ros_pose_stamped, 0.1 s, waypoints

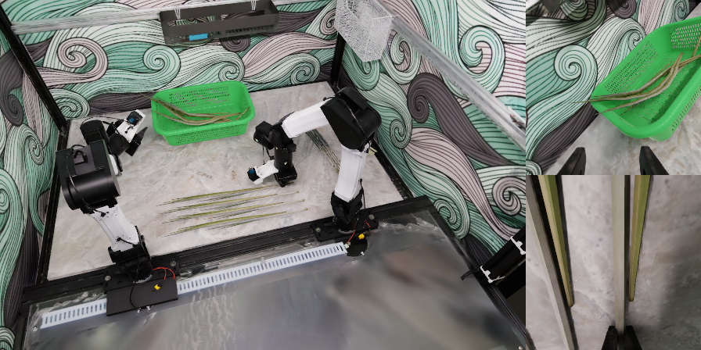R 208 -168 13, -1 -3 -100, 100 -1 -1, 6. L 411 255 191, 83 -53 -16, -52 -65 -54, 41. Camera -509 94 929, 63 -17 -75, -26 -97 0
right_pose: {position: {x: 0.2077, y: -0.1677, z: 0.0133}, orientation: {x: 0.710, y: 0.704, z: -0.011, w: 0.007}}
right_gripper: {position: 0.0060}
left_pose: {position: {x: 0.4113, y: 0.2548, z: 0.1911}, orientation: {x: -0.639, y: 0.415, z: -0.647, w: 0.005}}
left_gripper: {position: 0.0412}

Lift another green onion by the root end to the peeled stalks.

right_pose: {position: {x: 0.2069, y: -0.1678, z: 0.0420}, orientation: {x: 0.712, y: 0.702, z: -0.011, w: 0.007}}
right_gripper: {position: 0.0031}
left_pose: {position: {x: 0.4112, y: 0.2544, z: 0.1913}, orientation: {x: -0.638, y: 0.419, z: -0.646, w: 0.008}}
left_gripper: {position: 0.0423}
